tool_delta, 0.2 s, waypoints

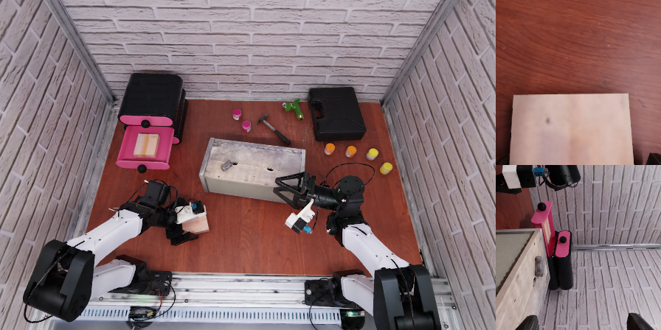R 95 734 336, -96 1 27, 0 -100 2, 58. L -176 939 291, 56 82 11, 24 -3 -97, 86. Camera 961, 1 88 48, 100 -1 0

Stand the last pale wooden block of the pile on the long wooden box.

R500500500500500500501 L501495501503499501501
